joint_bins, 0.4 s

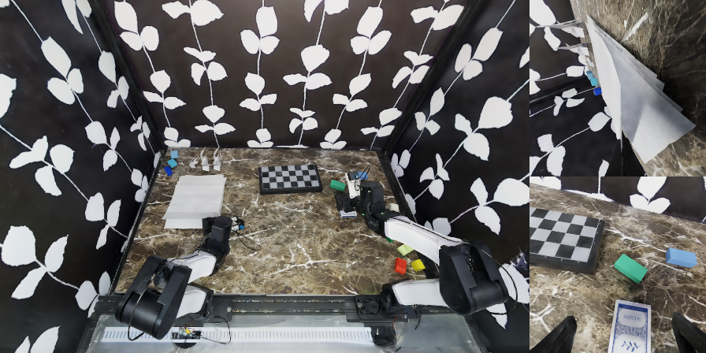R joints 15 78 36 6 6 -4, 379 -231 121, 82 8 -57, 19 -98 12, 87. L joints -21 72 11 27 -40 80, 296 308 70, 81 38 -44, -48 2 -88, 0. Camera -134 115 885, 62 -2 -79, -2 -100 2

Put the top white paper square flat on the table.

139 134 155 88 125 105 240 116 89 160 50 119 117 0
